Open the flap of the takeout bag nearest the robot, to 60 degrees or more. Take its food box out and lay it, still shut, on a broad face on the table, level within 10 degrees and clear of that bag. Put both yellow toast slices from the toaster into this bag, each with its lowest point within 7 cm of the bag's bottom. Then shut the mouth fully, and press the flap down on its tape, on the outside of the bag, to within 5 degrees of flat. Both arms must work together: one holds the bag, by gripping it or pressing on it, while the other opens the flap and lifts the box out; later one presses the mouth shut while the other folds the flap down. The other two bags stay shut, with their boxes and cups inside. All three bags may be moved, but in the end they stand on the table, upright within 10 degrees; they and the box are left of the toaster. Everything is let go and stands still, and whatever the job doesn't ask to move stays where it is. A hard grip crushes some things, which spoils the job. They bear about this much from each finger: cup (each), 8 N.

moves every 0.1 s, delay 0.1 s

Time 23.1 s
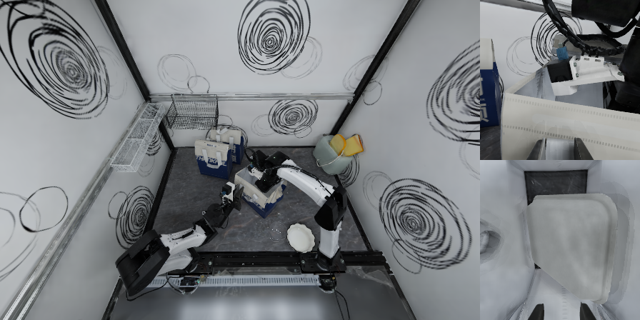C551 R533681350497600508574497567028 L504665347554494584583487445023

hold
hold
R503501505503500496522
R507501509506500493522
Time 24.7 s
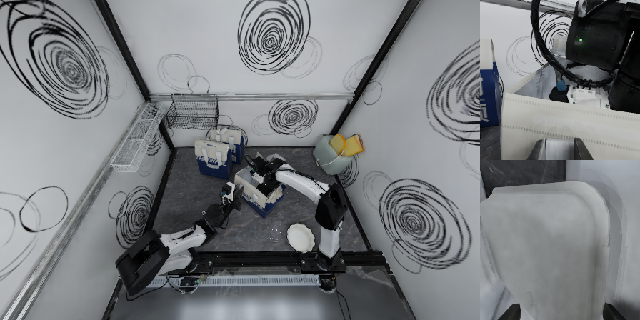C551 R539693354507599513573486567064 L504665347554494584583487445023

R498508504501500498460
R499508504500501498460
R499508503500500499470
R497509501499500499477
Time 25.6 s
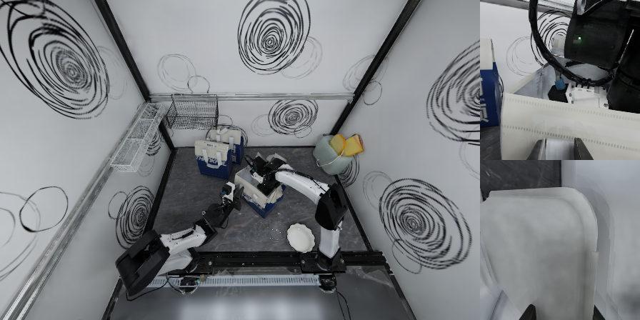C551 R538692355511598517572480567038 L504665347554494584583487445023

R494476495518502480490
R503482498513503485480
R508486503509503490481
R508490504505503495482
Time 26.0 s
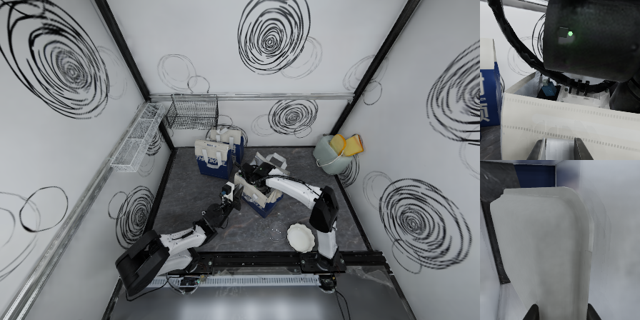C551 R534688353523593529567463564034 L504665347554494584583487446023

R505492502504502497483
R504492501503502497484
R503493501503502498484
R502493500
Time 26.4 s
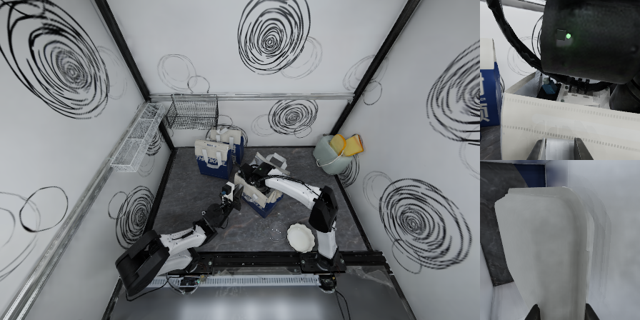C551 R536687354527591531567459562032 L504665347554494584583487446023

R501494500
R500495500
R500496500
R500498500
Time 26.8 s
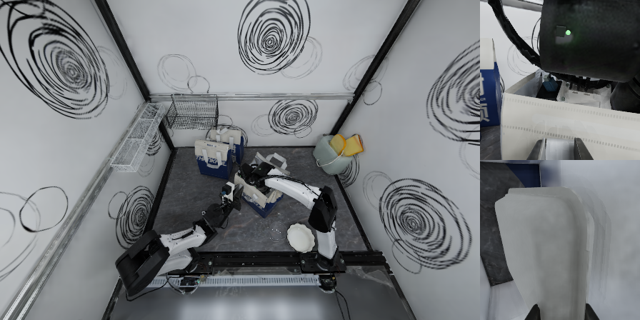C551 R536686354528591532567458561032 L504665347554494584583487446023

hold
hold
R502500501503499497490
R504501503506499494490
R504503503505500494490
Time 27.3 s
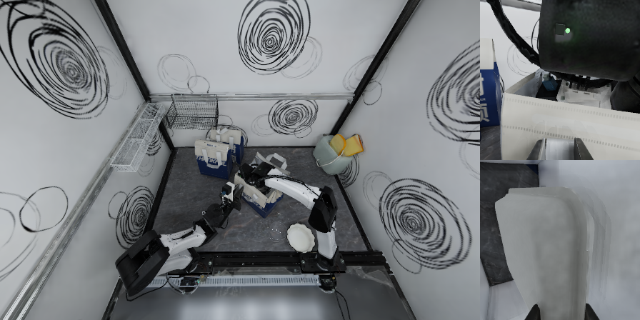C551 R536686354529589534566455560032 L504665347554494584583487446023

R504506502503500496490
R502508500
R501509499
R499509498499500499538
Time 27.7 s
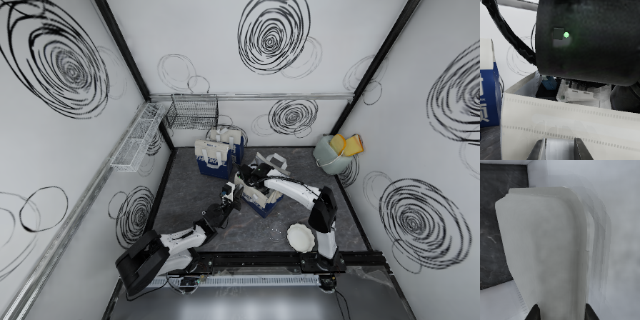C551 R537685355532587537565451559032 L504665347554494584583487446023

R498509497499500500538
R498510496494500505523
R497511496489499510500
R497511495485499514500
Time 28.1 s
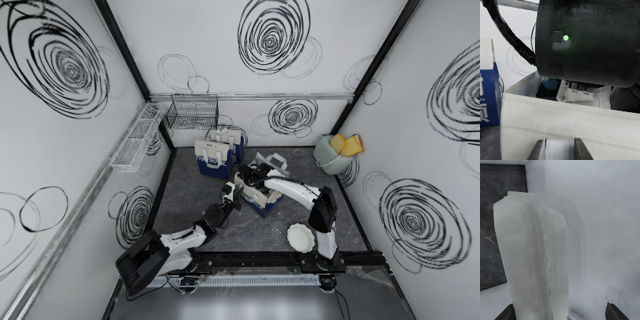C551 R537686355532588536565452559067 L504665347554494584583487445023

R495508495484499517500
R496504496488499514500
R496500496492498510500
R496497497496498508500
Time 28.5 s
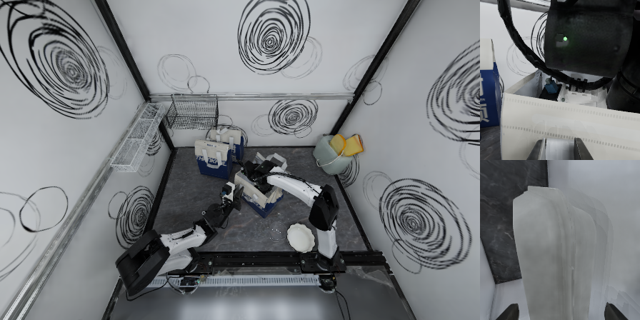C551 R537690354522595523570468563066 L504665347554494584583487446023

R497496497498498506500
R498495498499499505500
R499495499499499505500
R499495500499499504500
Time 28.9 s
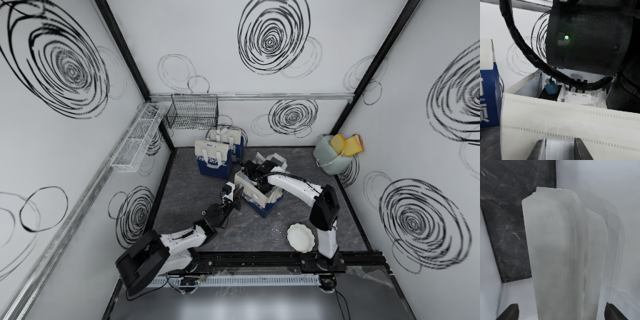C551 R536689353519596522571471565066 L504665347554494584583487446023

R500496500
hold
hold
hold
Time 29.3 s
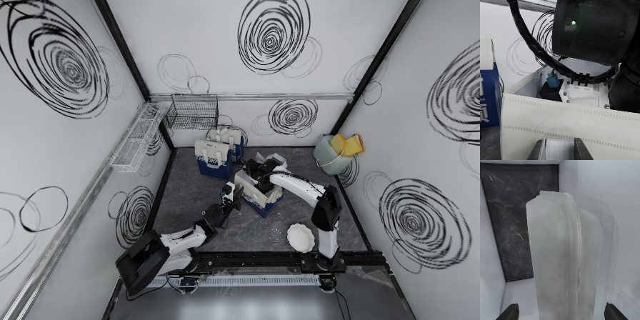C551 R536688354516596522571473565066 L504665347554494584583487446023

hold
R501507500496500504495
R501513501491500509495
R502520501488500512500
R499522501488500514500
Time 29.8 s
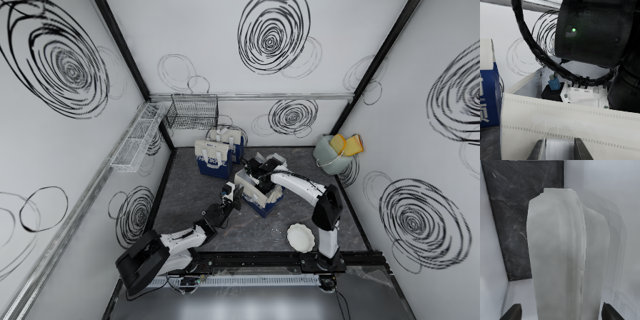C551 R537691354512598517572480566062 L504665347554494584583487446023

R495515499492499511500
R491507498496498508500
R491501500499498505466
R494501500500499503466
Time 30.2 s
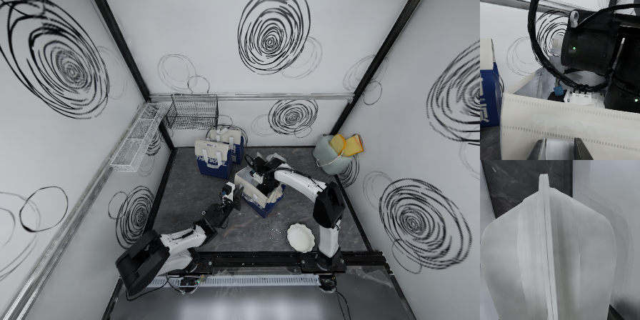C551 R538696354504600508575492566046 L504665347554494584583487445023

R496501500500499502482
R498501500500499501489
R497486497500500502489
R495471494501500503489
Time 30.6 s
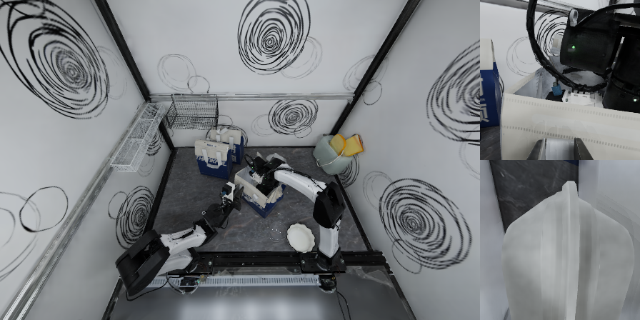C551 R537696354502600508574493567039 L504665347554494584583487445023

R492457492501500505490
R491447491501500506490
R494460490500500504490
R497479489
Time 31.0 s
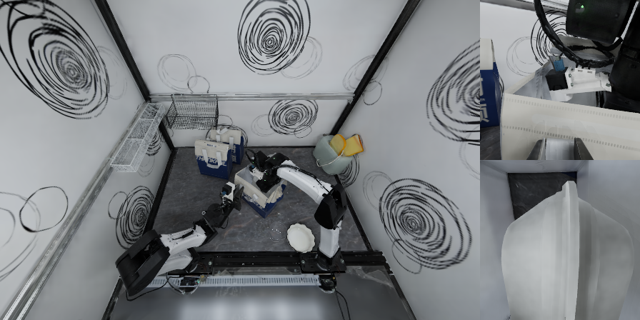C551 R534682354496599512574495567039 L504665347554494584583487445023

R501496490497500499490
R500500493497500499490
R498500495
R497500496
